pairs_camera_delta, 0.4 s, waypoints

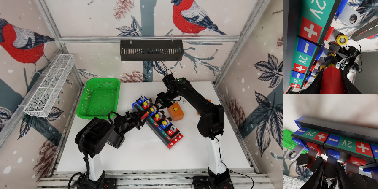R 99 79 911, -53 57 63, 59 78 -21, 28. L 23 120 872, 79 -47 40, -27 -85 -46, 32. Camera 887, 0 -64 -77

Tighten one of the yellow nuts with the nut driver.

R: position x=+0 y=+0 z=-1 rotation rx=-0.1 ry=-0.1 rz=+0.0 grip=-28 | L: position x=+10 y=-7 z=+5 rotation rx=+2.1 ry=-1.2 rz=+1.1 grip=-32
